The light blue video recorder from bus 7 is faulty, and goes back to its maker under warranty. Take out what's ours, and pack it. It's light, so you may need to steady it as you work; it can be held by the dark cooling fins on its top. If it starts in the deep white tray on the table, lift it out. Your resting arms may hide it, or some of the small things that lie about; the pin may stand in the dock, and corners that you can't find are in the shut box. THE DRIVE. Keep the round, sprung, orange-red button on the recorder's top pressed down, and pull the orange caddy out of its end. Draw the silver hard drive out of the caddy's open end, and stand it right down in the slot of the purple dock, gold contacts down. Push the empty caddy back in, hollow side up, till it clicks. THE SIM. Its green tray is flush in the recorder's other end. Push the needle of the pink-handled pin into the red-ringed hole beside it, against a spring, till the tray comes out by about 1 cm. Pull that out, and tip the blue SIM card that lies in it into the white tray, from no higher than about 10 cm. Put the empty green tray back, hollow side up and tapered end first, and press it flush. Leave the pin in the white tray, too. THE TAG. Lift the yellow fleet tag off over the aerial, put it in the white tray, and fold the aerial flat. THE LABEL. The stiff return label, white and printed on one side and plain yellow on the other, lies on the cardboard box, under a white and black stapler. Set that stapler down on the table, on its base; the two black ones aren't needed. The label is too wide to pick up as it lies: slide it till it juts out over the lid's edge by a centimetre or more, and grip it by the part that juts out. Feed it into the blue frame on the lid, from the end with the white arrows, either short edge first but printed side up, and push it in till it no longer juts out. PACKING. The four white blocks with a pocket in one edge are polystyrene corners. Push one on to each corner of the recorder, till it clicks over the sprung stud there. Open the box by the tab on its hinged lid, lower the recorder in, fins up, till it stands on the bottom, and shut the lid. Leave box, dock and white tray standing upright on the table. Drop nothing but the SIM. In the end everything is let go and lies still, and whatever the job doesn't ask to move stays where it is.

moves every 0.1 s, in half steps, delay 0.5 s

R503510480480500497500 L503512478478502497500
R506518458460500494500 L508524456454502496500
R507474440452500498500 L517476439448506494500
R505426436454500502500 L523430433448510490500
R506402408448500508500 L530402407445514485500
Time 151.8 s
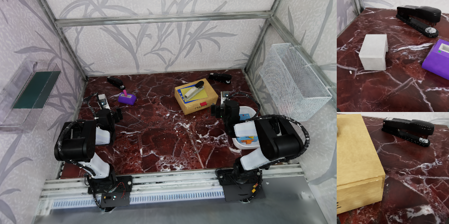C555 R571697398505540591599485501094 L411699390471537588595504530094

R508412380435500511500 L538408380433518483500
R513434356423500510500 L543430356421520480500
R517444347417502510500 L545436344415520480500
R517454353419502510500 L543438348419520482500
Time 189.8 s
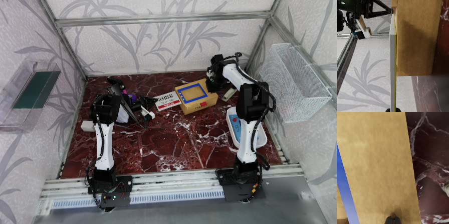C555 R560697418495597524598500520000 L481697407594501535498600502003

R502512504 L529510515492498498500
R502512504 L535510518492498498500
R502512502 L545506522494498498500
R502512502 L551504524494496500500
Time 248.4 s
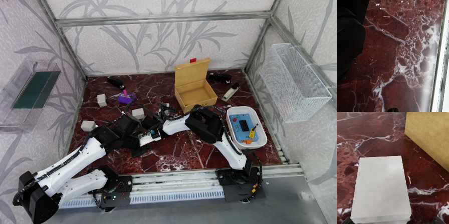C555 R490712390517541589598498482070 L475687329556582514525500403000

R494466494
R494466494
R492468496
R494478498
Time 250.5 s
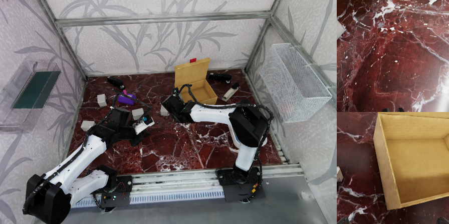C555 R521691391509567574592466520079 L468688353560570539550505414012

R626538414434400467506 L403454642554454469508
R623534408433400473500 L397456635554454469505
R616530409435402481500 L400464619551456470500
R612520415436406489500 L403470609547456470500
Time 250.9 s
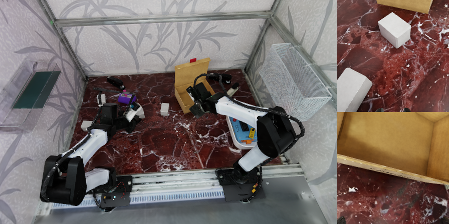C555 R548689389507582556569456557085 L454691376555554564572509431022

R602514427444414497500 L417480596541462476500
R591518434446422503500 L428486589535466480500
R573534447454436508500 L458470582533478488500
R560538461461450512500 L484460575528486493500
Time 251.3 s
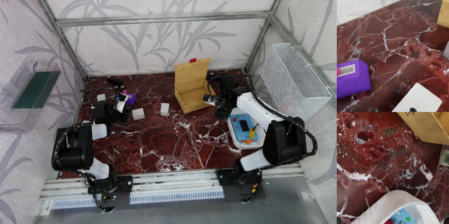C555 R574691379509594532536467587091 L438695396542537583588506453029

R524550467471464517500 L495452554526492497500
R497558470475474519500 L496456534520494499500
R479550475483482517500 L497470516514496501500
R473544477485488517500 L497476512512496501500
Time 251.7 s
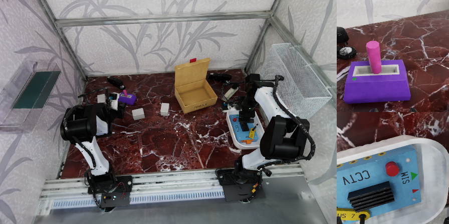C555 R596690372510599512507487599091 L428702407531528591595498469029

R475536483487492517500 L498476510510498500500
R477530485489494518500 L500478510510498500500
R477530485489496518500 L500482510508498500500
R477530485489496518500 L500486508506498500500
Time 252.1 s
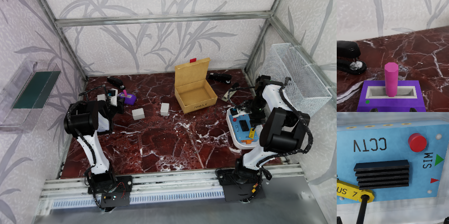C555 R602694369509600504495496600091 L427699413528522593596499471029

R479526485489496516500 L500492504
R482516491493498512500
R490506494498500506500
R494502494
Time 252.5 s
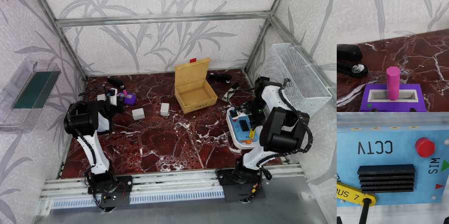C555 R601695369508600503493497600091 L427697413528519594596500472029

R498500494
hold
hold
hold
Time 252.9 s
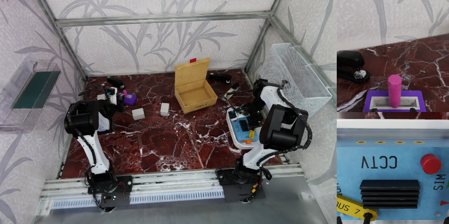C555 R599698368502600501492500600091 L426696414527517595596500473029

hold
hold
hold
hold
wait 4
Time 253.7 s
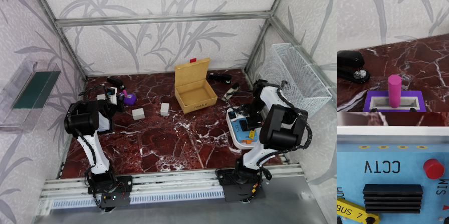C555 R598698367501600500492500600091 L426696414527517595596500473029

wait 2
R506520506 L507506520502500500500
R509542512504502498500 L514512543506500498500
R508552508 L516512553506500498500
R506556506500502500500 L512508549506498498500
R506544508 L504494534506498500500
R506538508 L503490528508498500500
R504528504 L499496516
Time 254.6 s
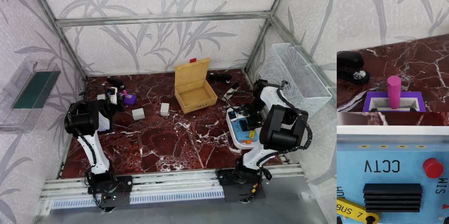C555 R598699367501600501492500600091 L428697416528517595596500472029

R502520504 L498502508
R502514506 L498502504
R502512504 L498498504
R502512504 L498498504
